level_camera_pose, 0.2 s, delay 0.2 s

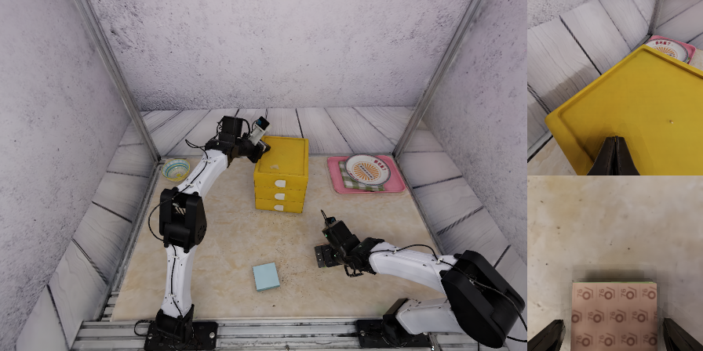R 223 841 389, -9 88 46, 98 -1 20, 85. L 4 636 703, 70 48 53, 60 2 -80, 0. Camera 872, -1 75 66, 100 1 0
R556710347491588546598499520085 L501659426570548553560502420000

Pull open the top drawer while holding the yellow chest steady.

R554699348489585552598501518087 L501662425570550551559500420000
